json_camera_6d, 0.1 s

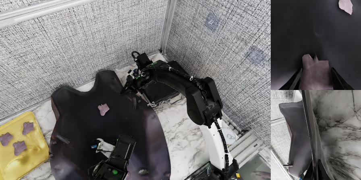R -63 16 748, -78 52 35, 61 50 62, 8. L -71 244 656, -10 -6 99, 36 -93 -3, 51. Camera 752, -1 -53 -85
{"right": {"position": [-0.063, 0.016, 0.748], "rotation": [-0.144, -0.697, 0.703, 0.611, 0.496, 0.617], "gripper": 0.008}, "left": {"position": [-0.071, 0.244, 0.656], "rotation": [-0.929, -0.352, -0.115, 0.357, -0.934, -0.026], "gripper": 0.051}}

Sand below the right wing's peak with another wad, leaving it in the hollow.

{"right": {"position": [-0.063, 0.016, 0.748], "rotation": [-0.145, -0.696, 0.703, 0.611, 0.496, 0.617], "gripper": 0.001}, "left": {"position": [-0.072, 0.239, 0.652], "rotation": [-0.930, -0.349, -0.116, 0.355, -0.934, -0.042], "gripper": 0.011}}
